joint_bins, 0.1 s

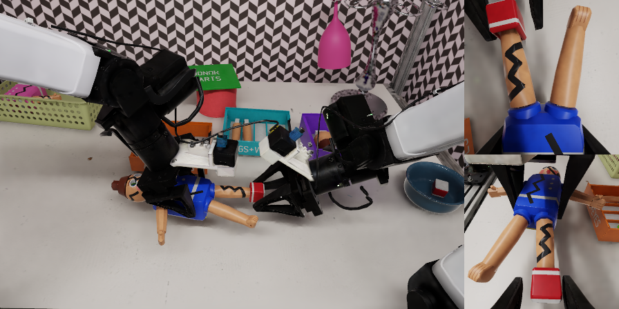R joints 15 82 30 -7 -58 -60, 217 -99 70, 3 88 -47, 100 -1 5, 41. L joints -45 96 64 -40 20 56, 214 12 74, -5 -45 -89, -97 22 -6, 60. Camera -157 -24 480, 76 -5 -65, -4 -100 3

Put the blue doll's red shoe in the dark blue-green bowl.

128 128 127 129 128 128 0 128 128 128 128 128 128 51
